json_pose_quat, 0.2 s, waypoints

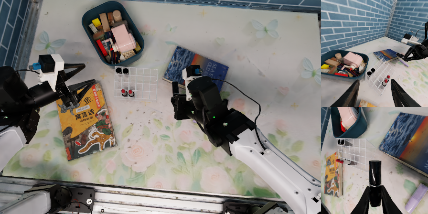R 331 -31 98, 42 48 -77, 25 -88 -41, 19. L 361 234 177, 60 -77 -21, -76 -64 16, 57. Camera 152 5 750, 23 2 -97, 9 -100 0
{"right": {"position": [0.331, -0.031, 0.098], "rotation": [0.237, -0.938, -0.072, -0.243], "gripper": 0.019}, "left": {"position": [0.361, 0.234, 0.177], "rotation": [0.319, 0.725, -0.283, 0.541], "gripper": 0.057}}

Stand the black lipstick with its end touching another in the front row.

{"right": {"position": [0.334, -0.025, 0.132], "rotation": [0.363, -0.893, -0.009, -0.265], "gripper": 0.013}, "left": {"position": [0.368, 0.203, 0.185], "rotation": [0.282, 0.644, -0.364, 0.611], "gripper": 0.058}}
